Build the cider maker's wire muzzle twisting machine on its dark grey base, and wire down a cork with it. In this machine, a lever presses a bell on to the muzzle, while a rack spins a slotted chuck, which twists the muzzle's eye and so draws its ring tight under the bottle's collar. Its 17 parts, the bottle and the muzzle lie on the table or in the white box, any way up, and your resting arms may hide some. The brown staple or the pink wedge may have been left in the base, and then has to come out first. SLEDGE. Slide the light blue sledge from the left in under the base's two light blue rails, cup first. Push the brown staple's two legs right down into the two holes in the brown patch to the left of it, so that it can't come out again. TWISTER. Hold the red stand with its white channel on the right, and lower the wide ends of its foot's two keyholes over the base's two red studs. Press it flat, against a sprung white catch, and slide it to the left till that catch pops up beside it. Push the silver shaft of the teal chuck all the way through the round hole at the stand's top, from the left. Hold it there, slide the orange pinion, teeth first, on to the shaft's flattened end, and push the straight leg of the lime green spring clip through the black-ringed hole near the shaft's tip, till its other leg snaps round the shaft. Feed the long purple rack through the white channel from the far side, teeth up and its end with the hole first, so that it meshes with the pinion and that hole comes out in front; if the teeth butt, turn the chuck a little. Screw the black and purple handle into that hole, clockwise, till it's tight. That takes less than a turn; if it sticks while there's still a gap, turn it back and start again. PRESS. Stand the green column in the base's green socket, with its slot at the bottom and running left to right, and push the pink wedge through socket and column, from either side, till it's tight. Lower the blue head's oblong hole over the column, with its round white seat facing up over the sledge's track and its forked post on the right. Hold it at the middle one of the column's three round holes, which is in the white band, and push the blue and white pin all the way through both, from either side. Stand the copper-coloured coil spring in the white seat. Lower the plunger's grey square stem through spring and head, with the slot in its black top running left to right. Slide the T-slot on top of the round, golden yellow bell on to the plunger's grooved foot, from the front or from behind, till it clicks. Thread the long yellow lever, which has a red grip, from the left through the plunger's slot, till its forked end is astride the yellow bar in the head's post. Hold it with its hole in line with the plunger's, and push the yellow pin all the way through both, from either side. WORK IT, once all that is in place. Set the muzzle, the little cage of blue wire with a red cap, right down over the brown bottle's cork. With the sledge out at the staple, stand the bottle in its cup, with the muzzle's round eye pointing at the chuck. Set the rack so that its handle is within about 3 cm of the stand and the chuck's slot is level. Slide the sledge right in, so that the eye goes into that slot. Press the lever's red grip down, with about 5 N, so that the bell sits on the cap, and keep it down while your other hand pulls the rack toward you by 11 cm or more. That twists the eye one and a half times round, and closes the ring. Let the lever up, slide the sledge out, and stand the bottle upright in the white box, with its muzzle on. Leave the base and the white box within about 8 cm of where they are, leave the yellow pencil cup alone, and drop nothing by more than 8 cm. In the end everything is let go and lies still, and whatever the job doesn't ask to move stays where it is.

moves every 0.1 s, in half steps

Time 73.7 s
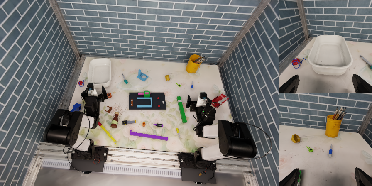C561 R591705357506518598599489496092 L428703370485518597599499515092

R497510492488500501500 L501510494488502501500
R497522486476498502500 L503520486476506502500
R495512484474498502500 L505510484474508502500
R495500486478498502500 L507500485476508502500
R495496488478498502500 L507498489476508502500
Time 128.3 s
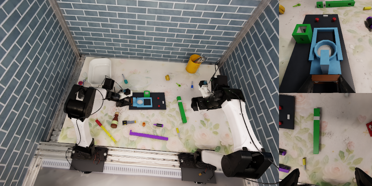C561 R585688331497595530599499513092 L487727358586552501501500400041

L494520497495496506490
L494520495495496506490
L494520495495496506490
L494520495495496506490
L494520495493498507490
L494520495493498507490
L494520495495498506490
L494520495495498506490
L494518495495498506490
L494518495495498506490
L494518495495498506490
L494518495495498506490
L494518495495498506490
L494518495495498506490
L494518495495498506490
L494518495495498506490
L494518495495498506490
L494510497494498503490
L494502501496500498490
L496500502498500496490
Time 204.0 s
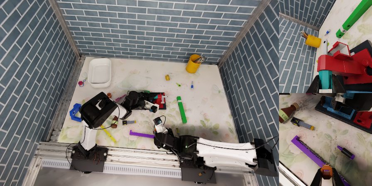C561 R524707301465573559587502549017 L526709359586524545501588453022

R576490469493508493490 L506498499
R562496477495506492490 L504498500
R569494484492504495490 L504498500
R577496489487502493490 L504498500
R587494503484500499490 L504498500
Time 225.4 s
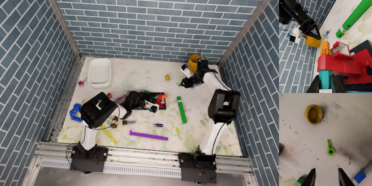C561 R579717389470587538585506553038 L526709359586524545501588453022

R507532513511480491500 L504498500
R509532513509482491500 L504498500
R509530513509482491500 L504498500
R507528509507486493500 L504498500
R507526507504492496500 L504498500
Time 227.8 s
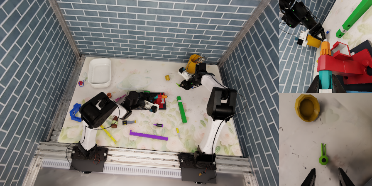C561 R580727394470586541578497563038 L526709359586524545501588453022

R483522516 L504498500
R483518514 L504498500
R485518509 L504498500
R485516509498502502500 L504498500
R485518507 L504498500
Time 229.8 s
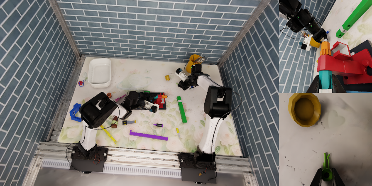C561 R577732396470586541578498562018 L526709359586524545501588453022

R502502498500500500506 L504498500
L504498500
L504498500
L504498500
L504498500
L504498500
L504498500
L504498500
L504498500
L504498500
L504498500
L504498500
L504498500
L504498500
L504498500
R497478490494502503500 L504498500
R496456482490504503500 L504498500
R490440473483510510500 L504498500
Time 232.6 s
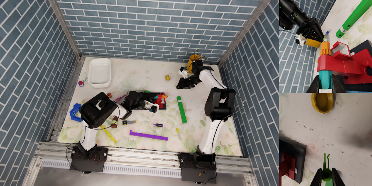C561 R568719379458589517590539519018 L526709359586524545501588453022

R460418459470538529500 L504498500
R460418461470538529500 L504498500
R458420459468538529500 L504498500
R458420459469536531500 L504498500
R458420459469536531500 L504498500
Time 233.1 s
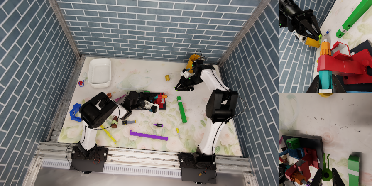C561 R562712372448585509584552489018 L526709359586524545501588453022

R460422459471536531500 L504498500
R460424459468538529500 L504498500
R460430455466536529500 L504498500
R462436455464536529500 L504498500
R462442455465536531500 L504498500
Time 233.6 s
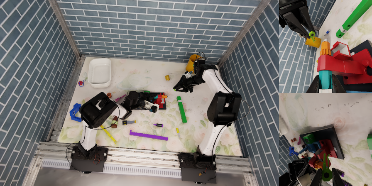C561 R557704365438578507570560461018 L526709359586524545501588453022

R464444457465536531500 L504498500
R468444461467536531500 L504498500
R473444468468538529500 L504498500
R475448472468536529500 L504498500
R476450476470534529500 L504498500
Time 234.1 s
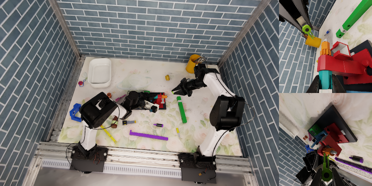C561 R551699357428569504550556434018 L526709359586524545501588453022

R476456480474532528500 L504498500
R478460482474532526500 L504498500
R481462486476530526500 L504498500
R483464493478530526500 L504498500
R483468493476532526500 L504498500
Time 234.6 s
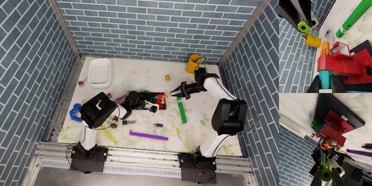C561 R547698353420560507529547417018 L526709359586524545501588453022

R485470493474534528500 L504498500
R490472495476532526500 L504498500
R492472497480528524500 L504498500
R494476501484524521500 L504498500
R496480498487520517500 L504498500
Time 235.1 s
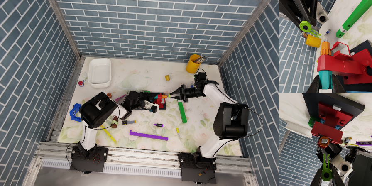C561 R545699350416552511509534406018 L526709359586524545501588453022

R496486502493516515500 L504498500
R499488506497510510500 L504498500
R501484508501508508500 L504498500
R499486510503504506500 L504498500
R499492506503502506500 L504498500
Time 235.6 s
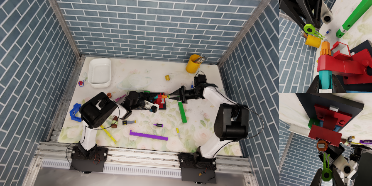C561 R544700350415550514502531405018 L526709359586524545501588453022

R497496506 L504498500
R496500504 L504498500
R496498502 L504498500
R496496502 L504498500
R496494502 L504498500
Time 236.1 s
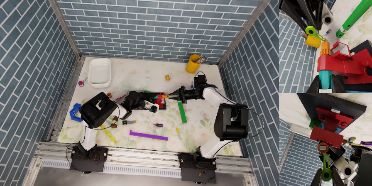C561 R544701351415550515502532405018 L526709359586524545501588453022

R496494500 L504498500
R498494500 L504498500
R498494500 L504498500
R498496500 L504498500
R498496500 L504498500
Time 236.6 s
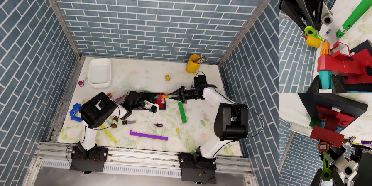C561 R544701351414548515502532405018 L526709359586524545501588453022

L504498500
L504498500
L504498500
L504498500
L504498500
L504498500
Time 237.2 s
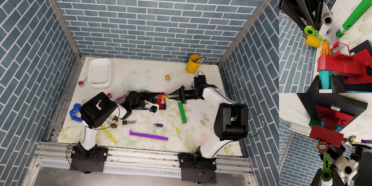C561 R544701351413548515501531405018 L526709359586524545501588453022

L504498500
L504498500
R506498505 L504498500
R511500507500500498500 L504498500
R513502507 L504498500
R512508505 L504498500
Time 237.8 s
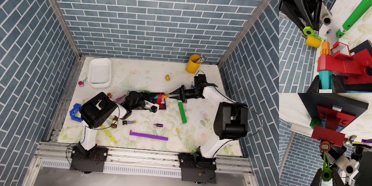C561 R544700352413548514501530405018 L526709359586524545501588453022

R508510503 L504498500
R506510501 L504498500
R506506501 L504498500
R504504502 L504498500
R504502502 L504498500
R504502502 L504498500
R506502501 L504498500
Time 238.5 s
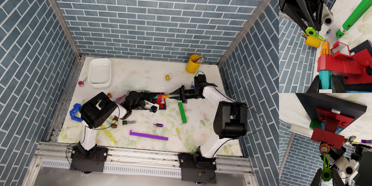C561 R545701352414548514501530405018 L526709359586524545501588453022

R504502502 L504498500
R504502502 L504498500
L504498500
L504498500
L504498500
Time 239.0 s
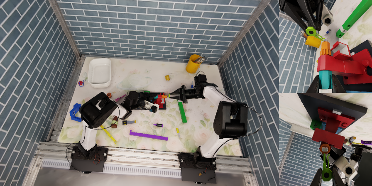C561 R545701352414548514502531405018 L526709359586524545501588453022

L504498500
L504498500
R498502498 L504498500
R494504497498498498500 L504498500
R494506499 L504498500
R494508499 L504498500
R494508501 L504498500
R494508501 L504498500
R494506501 L504498500
R494506501 L504498500
R494506503 L504498500
R496506502 L504498500
R496506502 L504498500
R496506502 L504498500
R498504502 L504498500
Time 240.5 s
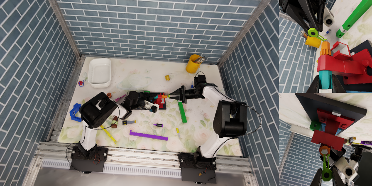C561 R545702352413548514502530405018 L526709359586524545501588453022

R498504502 L504498500
L504498500
L504498500
L504498500
L504498500
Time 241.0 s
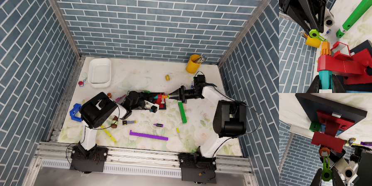C561 R545703352414549514502531405018 L526709359586524545501588453022

L504498500
L504498500
R500500500 L504498500
R498504502 L504498500
R498506502 L504498500
R500510504 L504498500
R500514504 L504498500
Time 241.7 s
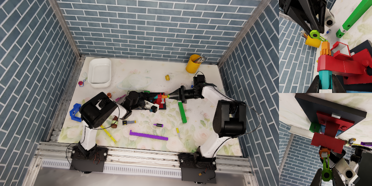C561 R545703352414549513502530405018 L526709359586524545501588453022

R500516504 L504498500
R502522504500500498500 L504498500
R504526504498500496500 L504498500
R504524502 L504498500
R504518500 L504498500
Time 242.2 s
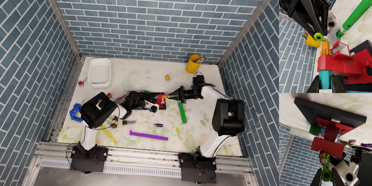C561 R545706353414550513502529404018 L526709359586524545501588453022

R502512498 L504498500
R502510496 L504498500
R502510498 L504498500
R502510498 L504498500
R502508498 L504498500
R502508498 L504498500
R502508498 L504498500
R502508496 L504498500
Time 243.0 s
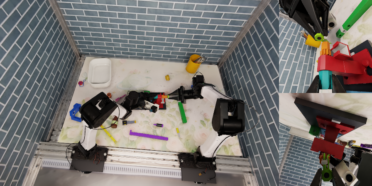C561 R545706353414550513503530404018 L526709359586524545501588453022

R502506496 L504498500
R502506496 L504498500
R500506496 L504498500
R500506496 L504498500
R500506498 L504498500
R502506498 L504498500
R502506498 L504498500
R502506498 L504498500
R500506498 L504498500
R500506498 L504498500
R500506498 L504498500
R500500500 L504498500
R496494500500498502500 L504498500
R498494500500498502514 L504498500
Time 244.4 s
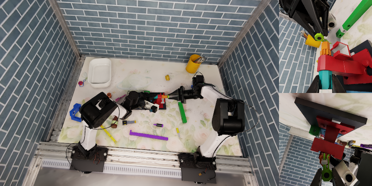C561 R545707353414550513503529404020 L526709359586524545501588453021

R498496502502500502508 L504498500
R498490502 L504498500
R492472503507498507500 L504498500
R492466501507498509500 L504498500
R492464501507498509500 L504498500
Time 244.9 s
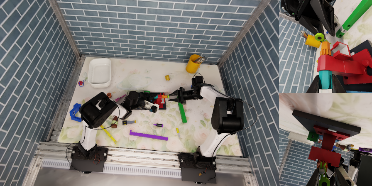C561 R546710353416554512503527404026 L526709359586524545501588453021

R492466503507498509500 L504498500
R492466503507498509511 L504498500
R492468503507498509511 L504498500
R494472503506498505507 L504498500
R496478504506500503500 L504498500
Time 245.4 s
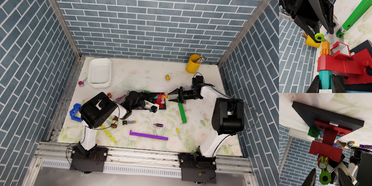C561 R545707353414550512503529404037 L526709359586524545501588453022

R498488504 L504498500
R500496504 L504498500
R502502500 L504498500
R502504496498498498500 L504498500
R513496493 L504498500
R527490488 L504498500
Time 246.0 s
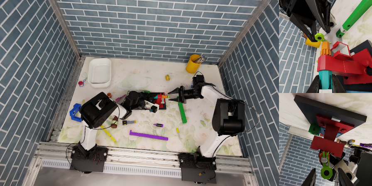C561 R545705353414549512504530405037 L526709359586524545501588453022

R539486487 L504498500
R547486486 L504498500
R545486486504494496500 L504498500
R539490483509490491500 L504498500
R532496479519482484500 L502506496482500502490
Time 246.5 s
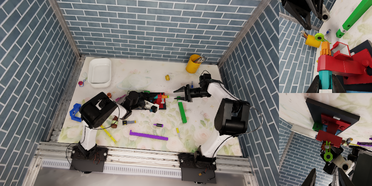C561 R553700352414550513506535406037 L526709359586524545501588452022

R530504475526478478500 L497516494466500503490
R530506475534474471500 L495518492450500502490
R530502477539472468500 L495520492438500503490
R528502479541470466500 L495520490432500504490
R528504479541470466500 L495520488428500504490
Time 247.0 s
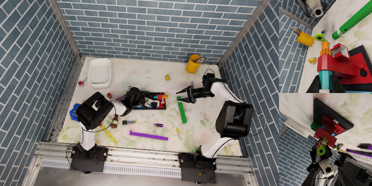C561 R557699349419558513525552419037 L526709359586534538501574433021

R528506479541470464500 L495518488428500502490
R528506479541472464500 L493518489428500502490
R528508479541472464500 L493516487430498502490
R528512477539472464500 L493516487430498504490
R528518477537472465500 L495514486432498504490
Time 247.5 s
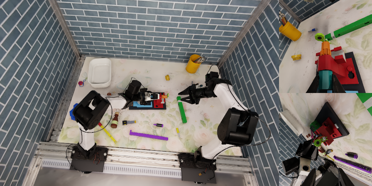C561 R560696347427567518547566442037 L526710359586546522501543410021

R528520477537472465500 L495512486434498502490
R528520477537472465500 L493512487440500501490
R529516481539470464500 L495510488442500499490
R529516485539470464500 L495508490446502499490
R531516487541470464500 L495506492448502499490
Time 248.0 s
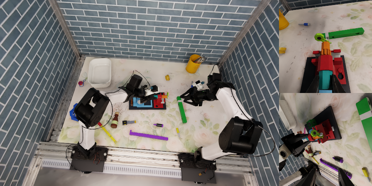C561 R563694343435573523566568468037 L526710358586551507502509400022

R531516485541472464500 L496504496454500498490
R531514487541472464500 L496504498458500498490
R529512489541472464500 L496502500466500497490
R529512491541472464500 L498502502470500499490
R529514491541472466500 L498502502480500498490
